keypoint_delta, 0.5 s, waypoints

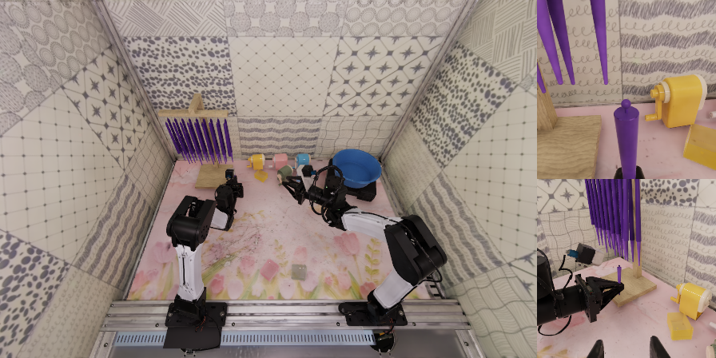R 72 647 518, -84 5 54, 55 3 84, 29. L -154 774 638, 6 11 99, 100 2 -6, 5. Camera 881, 0 77 63, 100 0 0

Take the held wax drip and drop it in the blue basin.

R495492502503494505498492497 L535449451617476446634477466
